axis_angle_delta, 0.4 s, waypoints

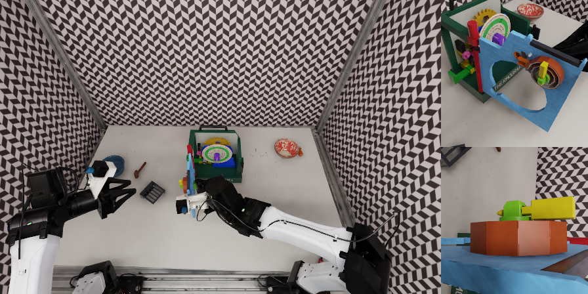R 263 18 222, 69 56 -45, 51 6 86, 20. L 209 210 302, 57 -74 -37, -77 -63 7, 32. Camera -109 -52 870, 64 0 -77, 0 -100 0

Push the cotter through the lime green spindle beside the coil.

right position: -0.1 2.0 0.0; rotation: -0.03 -0.04 -1.00 11.7; gripper: 0.0
left position: -0.1 0.0 -0.7; rotation: -0.52 0.85 -0.08 2.4; gripper: 3.4
